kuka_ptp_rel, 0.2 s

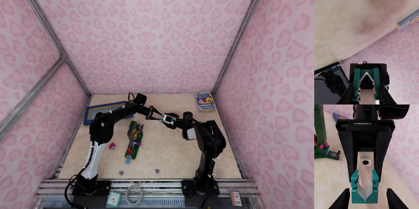R joints 8 110 40 53 -48 -44, 408 -118 108, 52 83 -19, 78 -37 51, 56. L joints -28 137 109 -27 61 -96, 416 -84 113, -17 -90 -41, 79 -37 49, 36. Camera -114 -80 884, 64 1 -77, 0 -100 -2

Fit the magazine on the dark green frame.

R: PTP_REL {A1 -0.03, A2 0.15, A3 -0.02, A4 0.16, A5 -0.08, A6 -0.03}
R: GRIP(57.3)
L: GRIP(0.0)
